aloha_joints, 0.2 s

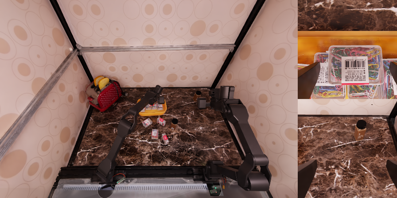R joints -1 70 74 -45 0 -1, 350 -312 285, 76 -2 -65, -1 -100 1, 86. L joints -33 144 130 -48 -18 -32, 526 27 61, 54 2 -84, 5 -100 1, 83. Camera -124 55 876, 64 0 -77, -1 -100 -1
[-0.576, 2.514, 2.262, -0.841, -0.311, -0.553, 0.97, -0.016, 1.219, 1.298, -0.792, 0.009, -0.016, 1.00]

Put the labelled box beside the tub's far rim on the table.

[-0.576, 2.520, 2.241, -0.814, -0.313, -0.552, 0.97, -0.016, 1.219, 1.298, -0.792, 0.009, -0.016, 1.00]
